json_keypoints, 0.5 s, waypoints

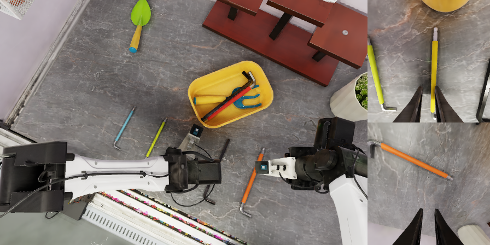R 289 -266 87, -1 0 -100, 92 40 -1, 24. L 194 12 22, 24 3 -97, -1 -100 -4, 25. Camera 161 -3 752, 19 8 -98, 42 -91 1
{"right": {"points": [290.5, -265.9, 207.5, 269.4, -274.8, 87.7, 309.3, -257.4, 87.3]}, "left": {"points": [165.2, 8.0, 137.9, 194.2, -10.7, 20.8, 194.6, 34.8, 22.5]}}

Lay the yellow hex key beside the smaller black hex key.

{"right": {"points": [290.8, -264.7, 206.9, 269.5, -274.6, 87.1, 310.3, -256.7, 86.7]}, "left": {"points": [205.4, 83.9, 188.9, 215.4, 73.6, 67.6, 239.4, 112.1, 75.0]}}
